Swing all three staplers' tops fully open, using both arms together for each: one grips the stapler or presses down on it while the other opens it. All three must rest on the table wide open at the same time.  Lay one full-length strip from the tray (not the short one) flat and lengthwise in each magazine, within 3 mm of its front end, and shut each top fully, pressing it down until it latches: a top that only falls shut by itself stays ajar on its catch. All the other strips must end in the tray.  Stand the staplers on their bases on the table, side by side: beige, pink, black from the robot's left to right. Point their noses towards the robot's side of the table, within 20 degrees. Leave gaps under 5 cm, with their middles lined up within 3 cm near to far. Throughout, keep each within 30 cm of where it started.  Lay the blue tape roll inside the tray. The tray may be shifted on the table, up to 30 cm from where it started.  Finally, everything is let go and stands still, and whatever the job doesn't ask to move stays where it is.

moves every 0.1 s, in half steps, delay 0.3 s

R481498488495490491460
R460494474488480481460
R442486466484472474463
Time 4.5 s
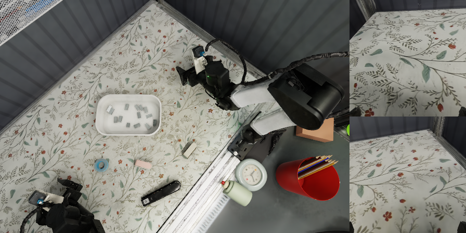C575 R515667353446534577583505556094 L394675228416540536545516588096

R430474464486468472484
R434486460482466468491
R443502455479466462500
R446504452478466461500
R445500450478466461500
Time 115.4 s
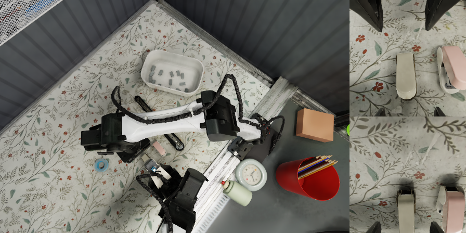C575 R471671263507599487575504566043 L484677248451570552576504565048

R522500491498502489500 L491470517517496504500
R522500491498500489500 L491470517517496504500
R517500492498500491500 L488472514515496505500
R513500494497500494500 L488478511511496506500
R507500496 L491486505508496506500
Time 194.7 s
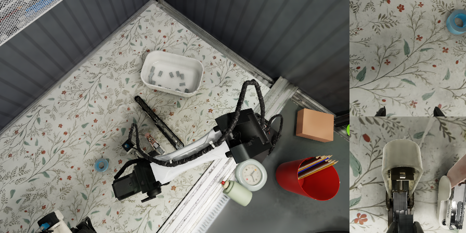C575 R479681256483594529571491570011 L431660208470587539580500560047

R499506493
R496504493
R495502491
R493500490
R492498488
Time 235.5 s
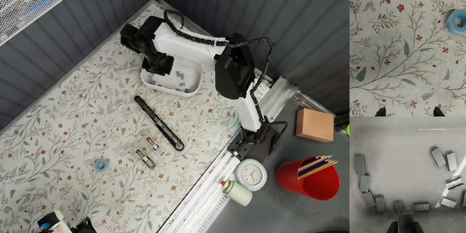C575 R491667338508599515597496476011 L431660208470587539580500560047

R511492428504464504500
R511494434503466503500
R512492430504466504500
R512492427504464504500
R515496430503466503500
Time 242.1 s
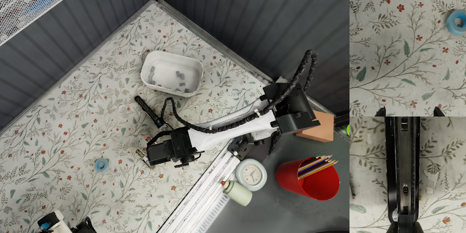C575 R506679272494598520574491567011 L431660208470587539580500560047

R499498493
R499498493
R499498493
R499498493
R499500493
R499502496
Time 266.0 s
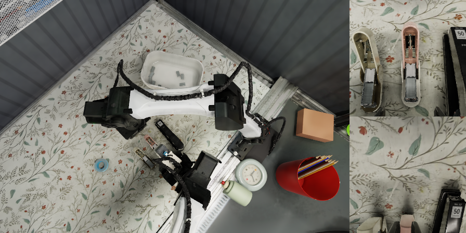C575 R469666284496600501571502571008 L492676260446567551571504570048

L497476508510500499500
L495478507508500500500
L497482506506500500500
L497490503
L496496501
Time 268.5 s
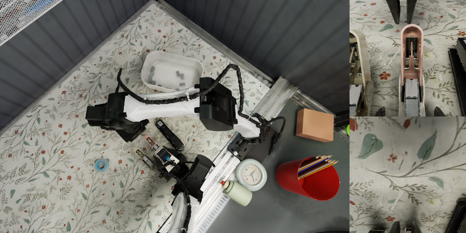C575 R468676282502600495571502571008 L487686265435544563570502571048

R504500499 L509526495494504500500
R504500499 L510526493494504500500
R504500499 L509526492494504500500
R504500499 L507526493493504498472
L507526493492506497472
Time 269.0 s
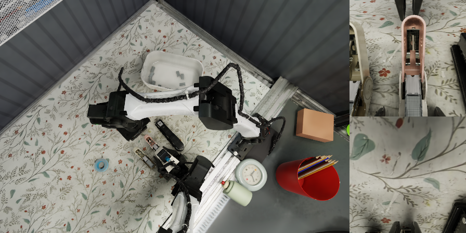C575 R469677283503600495571502571008 L487687265435543563570502571048

L505524490490506498485
L503524492490506498493
L503524492490504498493
L503524492489504497493
R515492484494500497500 L503524492489504497490
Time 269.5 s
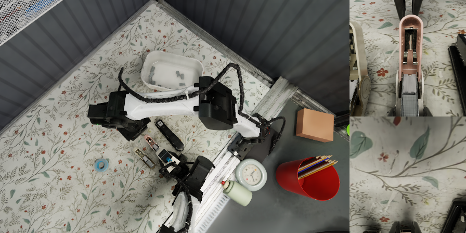C575 R470677283504600495571501571008 L487687265435541564570501571027

R529484469489500491500 L503524492489504497490
R543476458485500486500 L505528490487506498504
R549466450482502484500 L503530489486506496500
R557468441480500481500 L503530489486506496500
R563468435476502479500 L503530489486506496490
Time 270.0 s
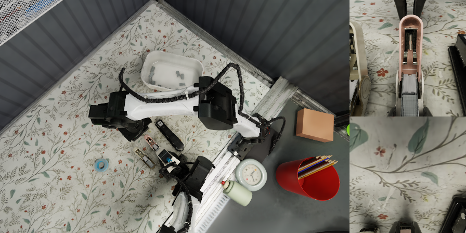C575 R472677282507599492571501571008 L487687265435540564570500571027

R566472435473502476500 L503530489486506496490
R564472437473502476500 L503530489486506496504
R546470453478504485500 L503530489486506496500
R539478460484502488500 L503530489486506496490
R533482465486502491500 L503530489486506496490
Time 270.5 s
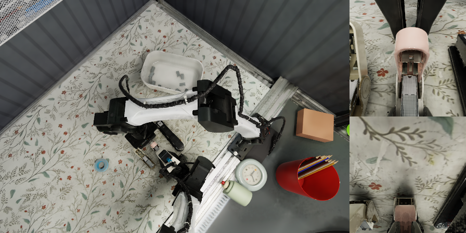C575 R482677272523595478570500571008 L487687265435540564570500571027

R524492473489502494500 L503530489486506496504
R518500478492502497500 L503530489486506496500
R512498484 L503530489486506496490
R509502486 L503530489486506496490
R503504489 L503530489486506496504
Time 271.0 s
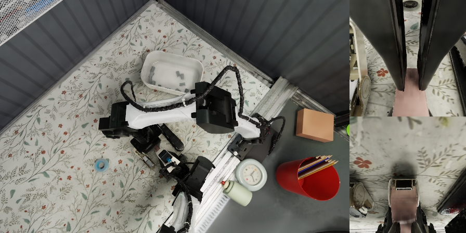C575 R486678267529591472571500571008 L487687265435540564570500571027

R503510489 L503530489486506496500
R503514489 L503530489486506496490
R501516489 L503530489486506496490
R501522489 L503530489486506496504
R501528489 L503530489486506496500
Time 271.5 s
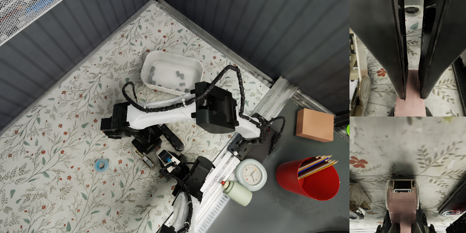C575 R487679267529591471571500570008 L487687265435540564570501571027

R501526489 L503530489486506496500
R501526489 L503530489486506496490
R501526489 L503530489486506496490
R501526489 L503530489486506496504
R501526489 L503530489486506496500
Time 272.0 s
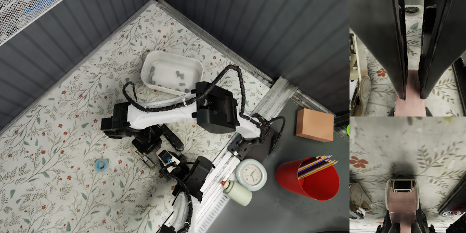C575 R487679267528591470571501570008 L487687265435540564570501571027

R501526489 L503530489486506496490
R501526489 L503530489486506496490
R501526489 L503530489486506496504
R493502498507500507500 L503530489486506496500
R485478508515502516500 L503528489486506496500
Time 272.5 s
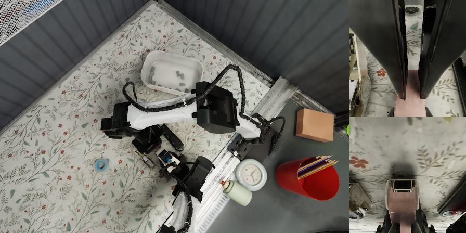C575 R487679267528591470571501570008 L487687265435540564570501571027

R475456517523502525500 L503514494493502498490
R466436528529500533500 L503500503500500497490
R457422536533500537500 L504502502500500497522
R451418541533502540500 L504502502500502497522
R453430537531502537500 L503502500499502499515
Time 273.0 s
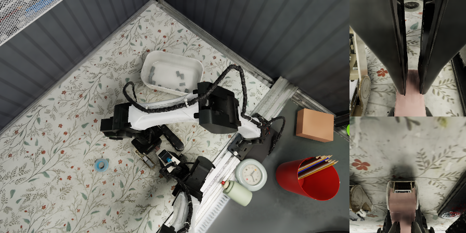C575 R486678268525593475571500570008 L487687265435540564570501571027

R460442530525502531500
R440454517521502527500 L503480497497500497500
R413462505518502526500 L506458495496500496500
R419470500514502522500 L506454495496500496500
R428494498515504514500 L509436492492500488500
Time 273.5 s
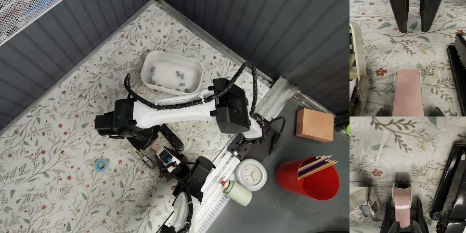C575 R480669274510599491571499571008 L488687265435540565571500571047

R432504499515504508500 L511420498490498480500
R432496499514504509500 L514408498486498472500
R445492499512504511500 L512410495482496468500
R476490503510504505500 L505432488482496474500
R490488504508504503500 L495452483481496479500
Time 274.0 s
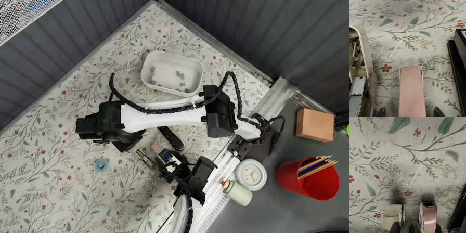C575 R463667273498600497570503571008 L490681264440552561572503569047

R493488504507502502500 L475470466488496487500
R494490503506502503500 L465472459496496493500
R493492501506502503500 L460470458504496496500
R493494501506502503500 L464470466509496498500
R493494501504502504500 L469470477510496496500
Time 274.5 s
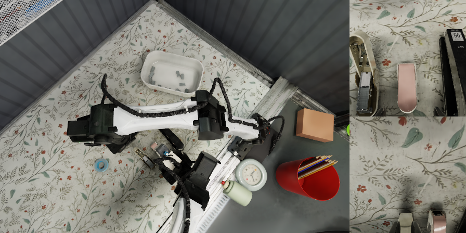C575 R461667273498600499571502571008 L491676259447566553573504569047

R493496501 L475470487511496498500
R496498501 L480468496513496496500
R496498501 L483468499514496498500
R496498501 L480468499514498498500
R497498500 L480466499513498499500
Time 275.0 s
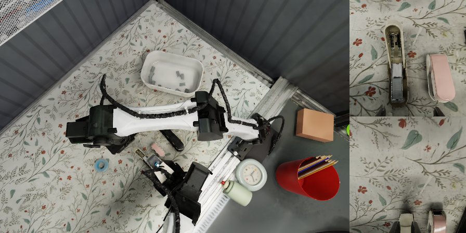C575 R461666273497600501571501570008 L486677252447568551572505569047

L480466499514498498500
L486466502514496498500
L488468505513496499500
L491468511513496499500
R503496500 L491468511513496499500
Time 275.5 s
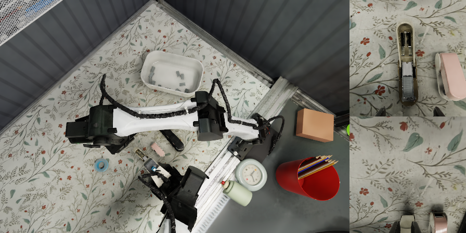C575 R460666273496600501571502570008 L483677249447568551572505569047

R500494500 L491468511513496499500
R500494500 L491468511513496499500
R500494500 L492472510511496498500
R500494500 L494478508508498500500
R500494500 L495488507
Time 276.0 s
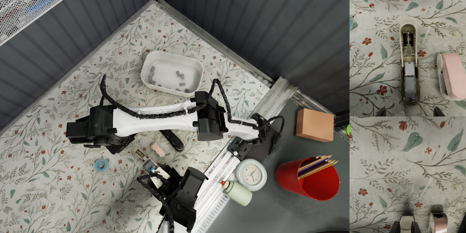C575 R460667273497600501571501570008 L483675249447567552572503569047

R500494500 L497494506
R500494500 L498494504
R500494500 L499496501
R500494500
R500494500
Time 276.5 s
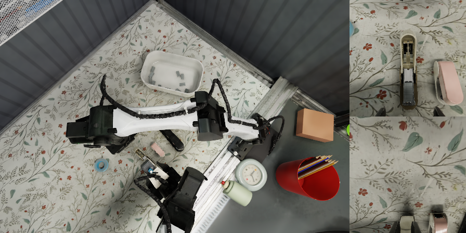C575 R460667273497600501571501570008 L482673250447566554572501570047

R500494500
R500494500
R500494500
R500494500
R500494500
R500496500
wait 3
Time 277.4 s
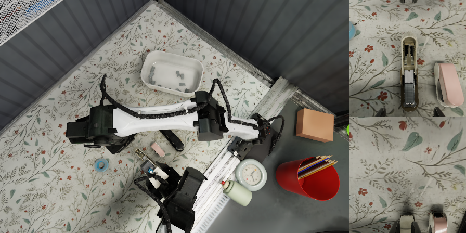C575 R460666273497600501571501570008 L482673250446565554571501570047

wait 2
R500522497496498496500 L497510508510498508500
R502542496493498493500 L494518514516498515500
R502558493491498490500 L488530516523498522500
R503576492488496487500 L487542512523498528500
R502574493489496485500 L488538514523498528500
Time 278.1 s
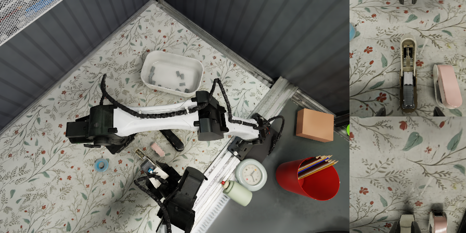C575 R460666273496600501571502570008 L482672251446563555571499570047

R503574497491496487500 L490526519526498525500
R503568500494498487500 L494528514520500517500
R504562502496498487500 L496536504512500511500
R503556503498498489500 L497546497503502506500
R503554503498498489500 L499552493
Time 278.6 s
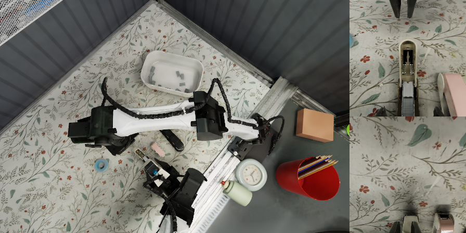C575 R460670271498600495570505571008 L479680254436546562570501571047

R503552503498500489500 L498554489496504501500
R504552504499500487500 L499554487494504503500
R504546504499500490500 L499540487
R503528503 L500528492
R500506500 L499524487493504501500
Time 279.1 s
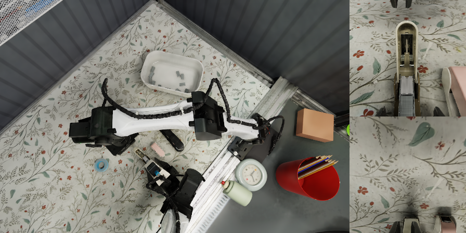C575 R460674271501600494570503571008 L479687254436544563570502571047

L499524487493504501500
L498524486493504501500
L498524486493504501500
R501496499 L499524487490502501473
L499524487490502501472
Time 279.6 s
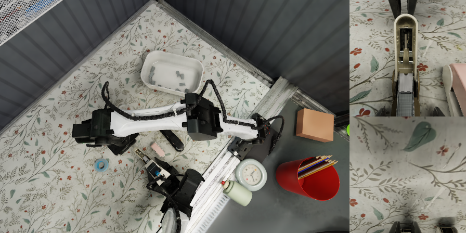C575 R461678271503600494570502571008 L479687254436542564570500571047

L501522489490504498485
L503522492489504497493
L503522492489504497493
L503522492489504497493
R516490485496500496500 L503522492489504497504
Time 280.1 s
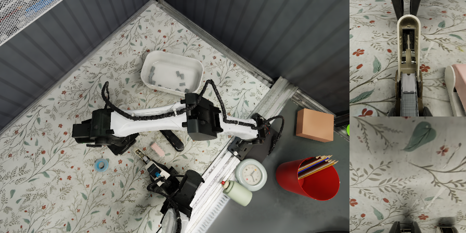C575 R461678271503600494570502571008 L478687254434540564570500571027

R533482471491500490500 L503522492489504497500
R546474459487500485500 L503524489489504497490
R555462450484500482500 L503528489486506496490
R560462441478500479500 L503528489486506496504
R567462434476500476500 L503528489486506496500
R571470433473500473500 L503526489486504496500
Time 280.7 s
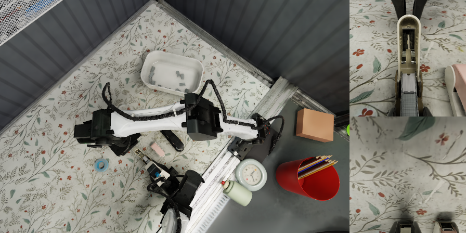C575 R464678269509599490570501571008 L478687254434540564570500571027

R573476434472502472500 L502526487486504496500
R555476450478502479500 L502526487486504496500
R543478458482502484500 L502526487486504496500
R534480464485502489500 L502526487486504496500
R530492470489502491500 L503526489486504496500
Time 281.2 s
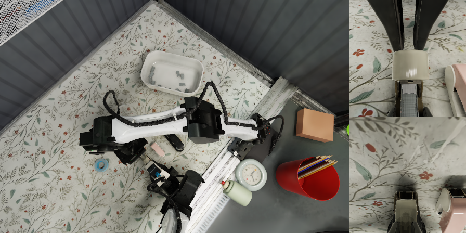C575 R474677259524594476570500571008 L478687254434540564570501571027

R522500477492500494500 L502526487486504496500
R512496481 L502526487486504496500
R511504482 L502526487486504496500
R509508483 L502526487486504496500
R509514483 L502526487486504496500
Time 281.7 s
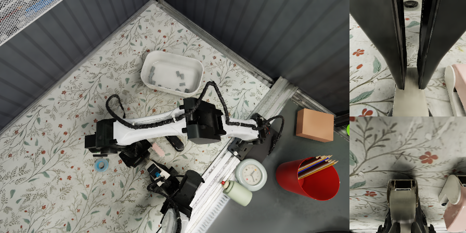C575 R478678256528592472570501571008 L478687254434540564570501571027

R505516485 L502526487486504496500
R505516485 L502526487486504496500
R505520485 L503526489486504496500
R504526486 L502526487486504496500
R504526486 L503526489486504496500
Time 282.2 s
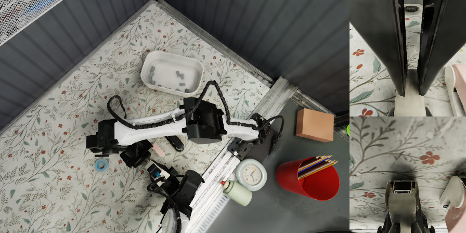C575 R478679256528592471571501571008 L478687254434540564570501571027

R504526486 L502526487486504496500
R504526486 L502526487486504496500
R504526486 L502526487486504496500
R504526486 L502526487486504496500
R505526485 L502526487486504496500
R504526486 L502526487486504496500
R504526486 L502526487486504496500
R496500496506500503500 L502526487486504496500
R488476505514500512500 L502526487486504496500
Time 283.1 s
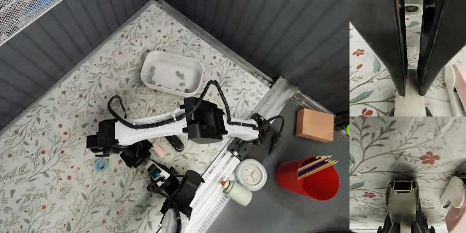C575 R478679256527592471571502571008 L478687254434540564570501571027

R478456514522500521500 L503514494493502498500
R468434524530500530500 L501500501500500497500
R459420532532502536500 L501502501499500499522
R453414537533502540500 L503502500499500499522
R459428535529502533500 L501502499499500499514
R467446529524502527500
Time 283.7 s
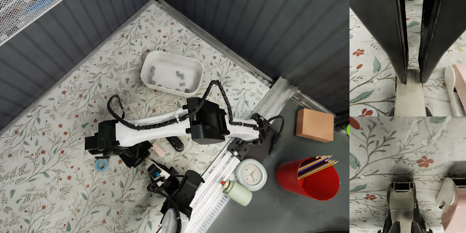C575 R475675259520596480570500571008 L478687254435540564570500571033

R458462511520488528540 L504478496497500497500
R449470495517476531540 L507454493495500494500
R434470484515464535540 L512434489488500487500
R426472478515458538524 L515418492485500481500
R423480480515454538515 L514416495482498474500
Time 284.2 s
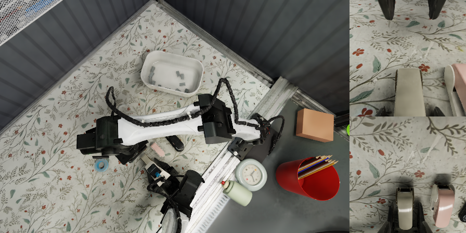C575 R469669263506600493568501573046 L479687253435542563570503571047

R424492482515454535500 L511430488476498470500
R422498482517454533500 L504450483476498476500
R417498480515452535500 L497464481480496481500
R420500480515456532500 L471470467485498486500
R426500481514460530500 L448464458491500487500
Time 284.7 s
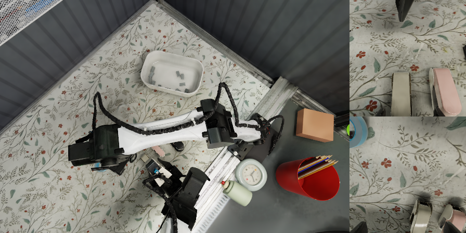C575 R460665259490599497548507587068 L483676253443557559572500570047

R430498482513464529500 L437458454498500489500
R432496481511466527500 L433460453498504491500
R433496480510466529500 L437466454496508493500
R435496478511468527500 L437470454495508494500
R436496477510468529500 L436468456496510496500
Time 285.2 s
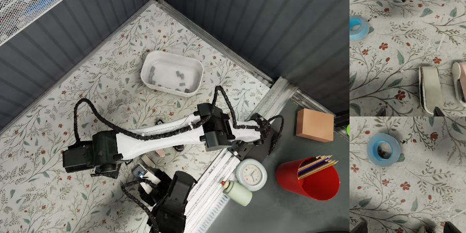C575 R450666257475597499523507597068 L474672243449570550571501571047

R437498478511468527500 L437468457496510496500
R440502478510470526500 L440470457496512496500
R449506482509476522500 L440470457495512494500
R456508484508480517500 L440472454495514494500
R461510484508484515500 L441474456495514494500
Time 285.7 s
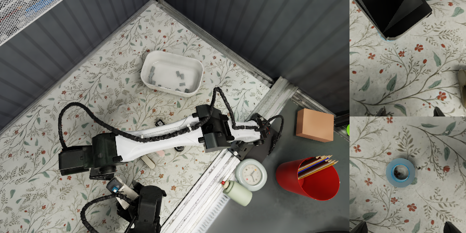C575 R442664254463593496503505600068 L460669232453575546571502570047

R470510484505490512500 L444474456496518496500
R474506486504494510500 L446472457496520496500
R478500488501496510500 L445470460497520497500
R479500489502498509500 L445466463497520497500
R479502489502498509500 L442458469501522499500
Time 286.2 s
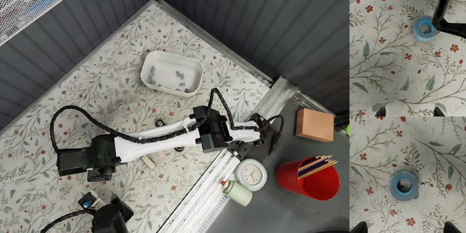C575 R438665253460591495495503600068 L446667220459581541572501570047

R479502489502498509500 L439448474504522502500
R481500490501498507500 L443450481504522504500
R485500495 L451454488505524506500
R490494498 L458456492505522506500
R493488501 L461456495507518510500
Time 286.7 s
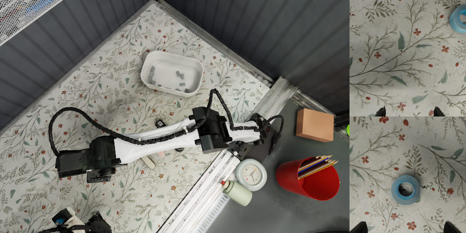C575 R437666252458591495493502600068 L434667208467587536573500568047

R494488500 L465454500508514512500
R497490500 L469456504508512512500
R499494501 L469458504508508512500
L469460504508508512500
L469460501508506515500
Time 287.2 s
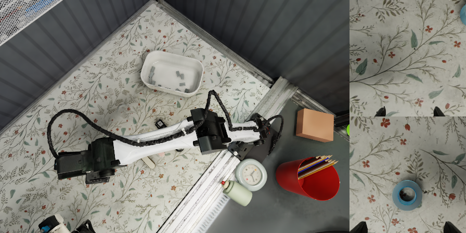C575 R436666252457590496493501600068 L430665204473589536577498563047

L466460501508504515500
L466458501508504515500
L469458504508504515500
L474460507508504515500
L478462512508504515500
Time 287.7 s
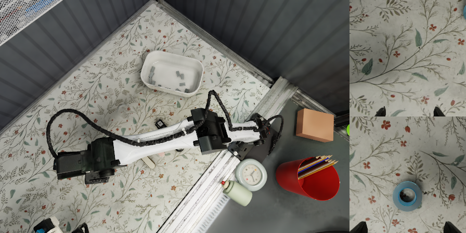C575 R436666252456590496493501600068 L427665202475590536579497562047

L478464512509502513500
L477462510509500513500
L480468510509500513500
L485478508507500510500
L491486505504500507500
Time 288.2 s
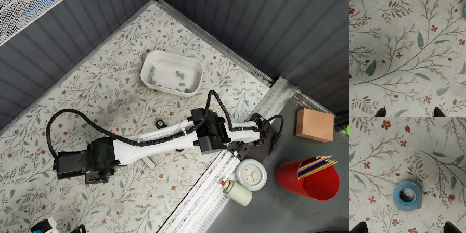C575 R436666252456590496493501600068 L426664202475590537580498560047

L493490504503500506500
L494494503
L496496501
hold
hold
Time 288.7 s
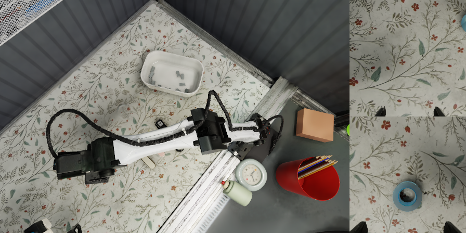C575 R436666252456590496493501600068 L424660203471587539580499560047

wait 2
R493528498
R486556499
R483562499
R485586498
R486602499
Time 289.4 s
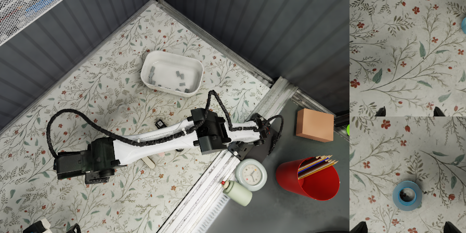C575 R435666252456590496493502600068 L424660204470587540580500560047

R490602498
R492594500
R493572498
R493554498
R494542500
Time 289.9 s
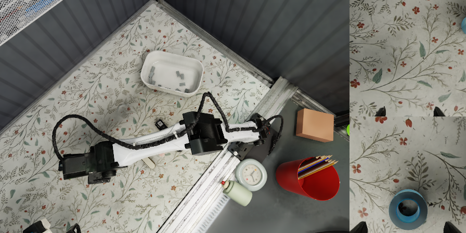C575 R433677251457590496493501600068 L424660204470587540580500560047

R499538501
R501538501
R506540503
R506540503500500494474
R507540502500500494474
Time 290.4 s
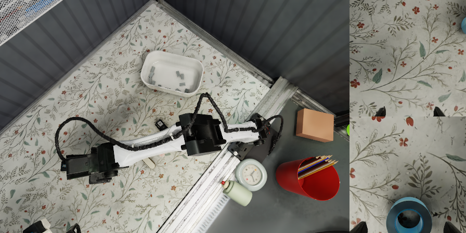C575 R432680251455589495492502600068 L424660204470587540580500560047

R507536502500500494484
R504522502
R506520503
R508520503
R508518503
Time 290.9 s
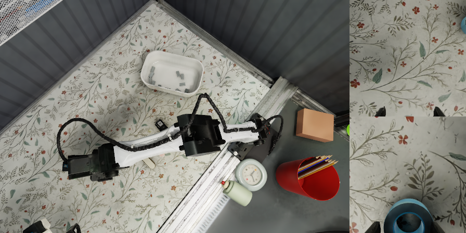C575 R432683251454589495492501600043 L424660204470587540580500560047

R508518503
R508518503
R508518503
R510496505
R511474503
